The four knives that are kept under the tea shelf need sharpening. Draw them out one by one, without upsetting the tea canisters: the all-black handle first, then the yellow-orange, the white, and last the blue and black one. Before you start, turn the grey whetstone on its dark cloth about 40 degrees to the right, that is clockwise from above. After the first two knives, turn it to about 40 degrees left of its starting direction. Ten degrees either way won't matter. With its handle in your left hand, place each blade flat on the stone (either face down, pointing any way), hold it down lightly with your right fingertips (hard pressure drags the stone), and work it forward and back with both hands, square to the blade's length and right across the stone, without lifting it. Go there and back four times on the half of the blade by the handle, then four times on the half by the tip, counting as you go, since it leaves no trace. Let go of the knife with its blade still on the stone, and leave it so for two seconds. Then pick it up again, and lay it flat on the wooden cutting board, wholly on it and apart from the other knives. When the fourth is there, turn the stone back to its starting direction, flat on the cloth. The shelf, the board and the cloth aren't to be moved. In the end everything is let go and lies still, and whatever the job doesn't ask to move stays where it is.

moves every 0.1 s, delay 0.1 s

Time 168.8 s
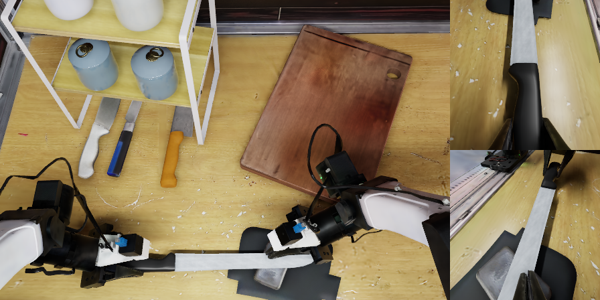C564 R516710297420551469467504594000 L457706289571571500502498400028

R499502513500506498500 L496501506500495500490
R499502512500505498500 L496501505500495500490
R500502509500504498500 L497501504500497500490
R501503506500503497500 L498501503
R501503504500502497500 L499501502
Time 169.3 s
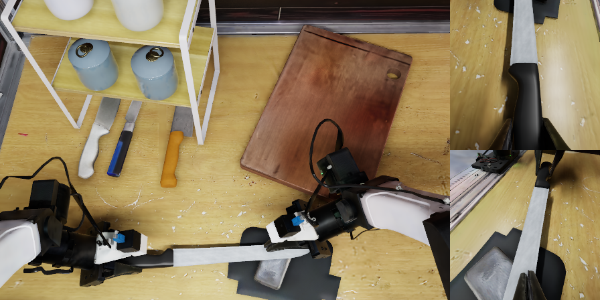C564 R516709299419551473470504595000 L456707290571571502505498400028

R501503504500502497500 L499501502
R502503503500502497500 L499501502
R501502503 L499501502
R501502502
R501502502
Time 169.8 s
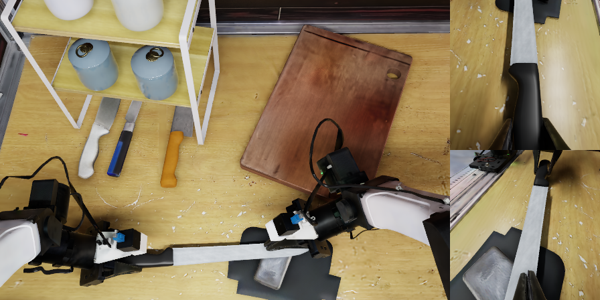C564 R516710300419552473472505596000 L456707290571571503506498400028

R501501501
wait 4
R503491501501502498500
R506480501501504497500
R515470500501506496500 L500502498500500499490
R523462498500508497500 L500503496501500498490
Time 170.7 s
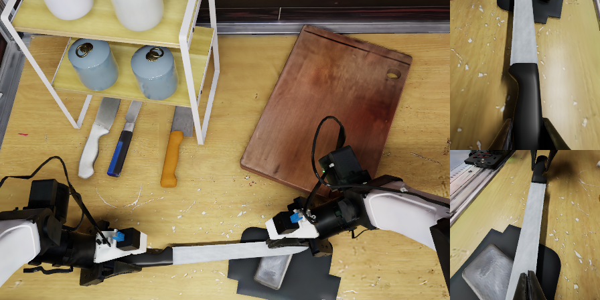C564 R517708301420556477475504597000 L456707291571571504507498400028

R527463496498508497500 L501504495
R531470493497508497500 L501506494502501497490
R535475492496507497500 L501507495504502496490
R535476492498506498500 L501508495505502495490
R535478492499505498500 L501507497505503496490
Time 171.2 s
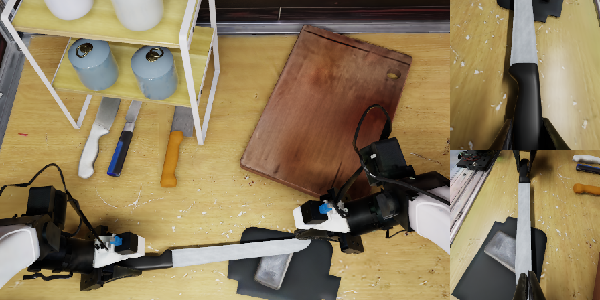C564 R533697302422562490492506600000 L456709289573568505509498400028

R531479492500503499500 L502505498505503497490
R526482492500502500500 L501504499505503498490
R521484492501500500500 L501503498504503498490
R514485492 L501502498503502498490
R510485494502499502500 L502501498503502499490
